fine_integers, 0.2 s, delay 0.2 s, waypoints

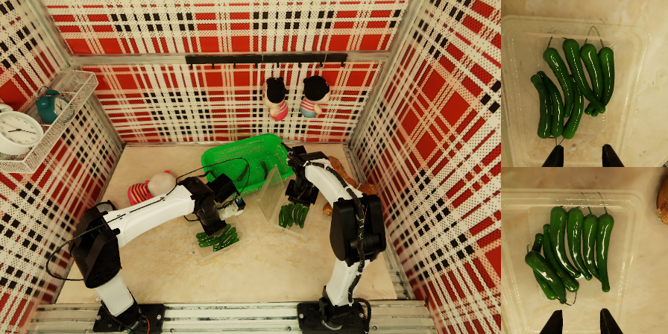R 339 -242 111, 4 -4 -100, -41 -91 3, 31. L 241 52 117, 5 -8 -100, -87 -49 0, 31. Camera -122 -65 877, 64 0 -77, -1 -100 -1
33946,-24212,11121,30370,-6451,725,3094,24079,5237,11748,26755,-15558,1298,3097

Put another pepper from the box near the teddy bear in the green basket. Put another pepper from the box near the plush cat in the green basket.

36937,-25239,5121,30510,-6700,973,2129,27052,2211,5748,27560,-13227,2485,2125
